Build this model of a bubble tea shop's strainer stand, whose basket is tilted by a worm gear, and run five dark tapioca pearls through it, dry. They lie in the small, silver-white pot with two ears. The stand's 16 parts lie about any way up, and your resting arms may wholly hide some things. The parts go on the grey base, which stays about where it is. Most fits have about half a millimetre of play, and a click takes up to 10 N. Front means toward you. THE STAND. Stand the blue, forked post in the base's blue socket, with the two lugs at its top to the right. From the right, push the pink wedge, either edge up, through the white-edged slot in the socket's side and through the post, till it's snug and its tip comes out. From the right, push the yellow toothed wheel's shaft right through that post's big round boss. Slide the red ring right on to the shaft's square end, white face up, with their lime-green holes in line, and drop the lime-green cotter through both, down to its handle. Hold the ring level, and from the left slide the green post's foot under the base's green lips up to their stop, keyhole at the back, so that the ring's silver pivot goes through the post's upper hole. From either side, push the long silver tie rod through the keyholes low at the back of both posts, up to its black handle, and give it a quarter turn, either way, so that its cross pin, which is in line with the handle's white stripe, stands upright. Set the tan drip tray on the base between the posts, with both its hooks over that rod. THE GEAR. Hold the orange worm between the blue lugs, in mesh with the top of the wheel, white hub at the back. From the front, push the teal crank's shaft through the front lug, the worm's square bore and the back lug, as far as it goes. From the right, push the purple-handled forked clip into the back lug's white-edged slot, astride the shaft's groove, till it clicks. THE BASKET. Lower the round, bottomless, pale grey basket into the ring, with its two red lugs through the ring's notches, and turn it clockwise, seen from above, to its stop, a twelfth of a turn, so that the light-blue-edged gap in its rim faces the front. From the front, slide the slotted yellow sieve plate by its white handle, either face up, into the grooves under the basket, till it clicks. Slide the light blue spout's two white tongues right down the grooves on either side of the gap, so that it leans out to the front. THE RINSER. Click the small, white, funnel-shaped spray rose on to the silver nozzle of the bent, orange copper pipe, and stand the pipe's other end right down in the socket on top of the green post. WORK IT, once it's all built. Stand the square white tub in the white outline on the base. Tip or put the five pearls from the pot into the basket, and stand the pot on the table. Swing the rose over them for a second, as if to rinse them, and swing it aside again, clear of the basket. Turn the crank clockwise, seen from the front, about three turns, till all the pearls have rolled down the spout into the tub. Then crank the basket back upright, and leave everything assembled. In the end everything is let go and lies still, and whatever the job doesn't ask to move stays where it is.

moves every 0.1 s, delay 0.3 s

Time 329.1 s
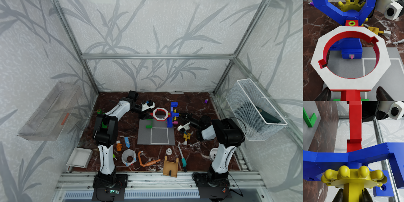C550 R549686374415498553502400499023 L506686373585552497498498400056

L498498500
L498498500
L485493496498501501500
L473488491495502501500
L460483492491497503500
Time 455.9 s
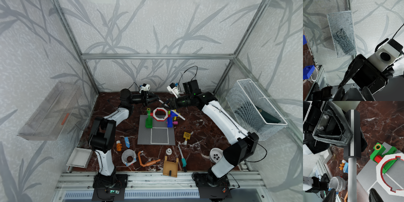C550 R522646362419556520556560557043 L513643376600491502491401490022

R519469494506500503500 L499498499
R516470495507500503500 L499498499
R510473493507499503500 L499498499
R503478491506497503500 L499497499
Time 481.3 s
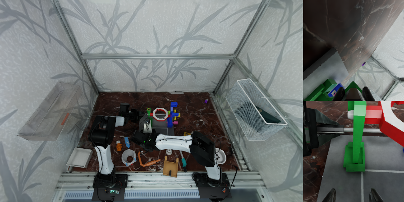C550 R498696350501558581600498501043 L485709390569551551500429571022

L507500500
L507500500
L506500500
L506499500
L507499499
L507500500
L506499500
L506500500
L493503506500495503490
L479507512500489505490
L477507514500488506490
L478507513500489505490
L479507513499489505490
L480506512500489505490
L482506512500490505490
L491501506500495502490
L501497500500500499490
L500506496497500501490
L498516492495500503490
L492521495494497506490
L486525498494494509490
L489517501496494506490
L493508504498495503490
L499503501499498501490
L504500499500500500490
L503500499
L503500499
L503500499
L503500499
L503500499
L503500499
L503500499
L503500499
L497500500
L492500500
L488500500
L485500500
L485500500
L487500499
L488500499
L490500499
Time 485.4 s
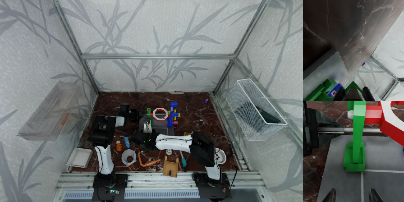C550 R498696350501558581600498501043 L485709390569551551500430571022

L491500499
L491500499
L494500499
L496500499
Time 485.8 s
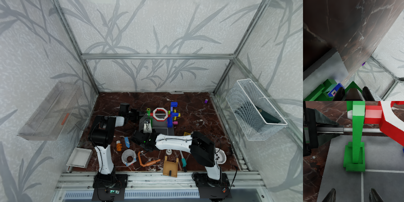C550 R498696350501558581600498501043 L485709390569551551500430571022

L497500498
L498500499
L499500499
L500500499
L499500499
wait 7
R503498503496497493500
R505496506492494487500
R505480515489491483500
R505466526488490482500
R509455530488489483500
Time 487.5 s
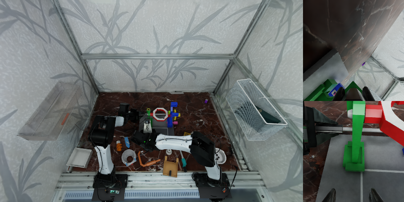C550 R498696350501559581600495502043 L485709390569551551500430571022

R512454529488489484500
R517462523488488484500
R518469520489487485500
R521480518489487486500
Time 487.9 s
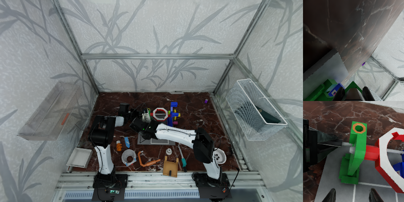C550 R498683360503565576598485509043 L485709390569551551500430571022

R520484519490487488500
R517489521492487491500
R514492523494487494500
R514499523494486494500
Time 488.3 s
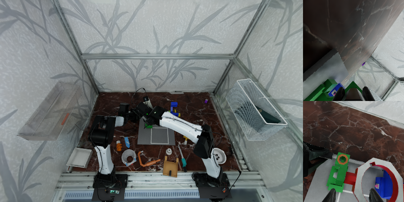C550 R504670370504570572595476518043 L485709390569551551500430571022

R514503522495486494500
R511503520496487495500
R507502517497488497500
R501502510497490498500
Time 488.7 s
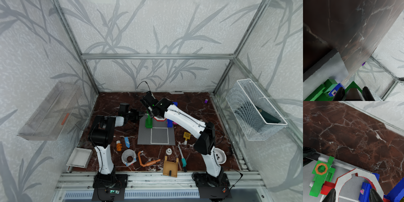C550 R512669378504574567591470528043 L485709390569551551500430571022

R501502507498493499500
R501502506499495500500
R502502506499497500500
R504502506
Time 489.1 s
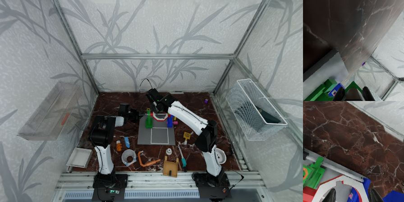C550 R516670383502576564587466537043 L485709390569551551500430571022

R505501506
R504502506499499500500
R504500506
R502498504
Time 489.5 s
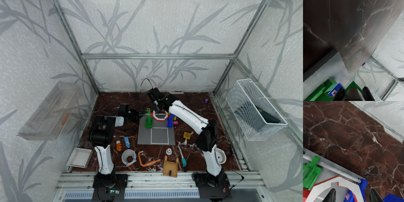C550 R518670384502577564585465539043 L484709390569551551500430571022

R500498503
R498498501
R497499501
R497499501
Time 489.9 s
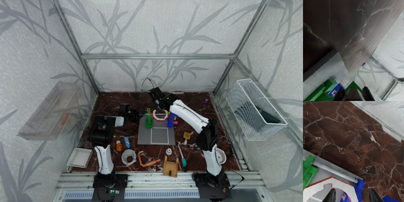C550 R520671386504577563585464539043 L484709390569552551500430571022

R497498501
R497498501
R498498501
R498498501
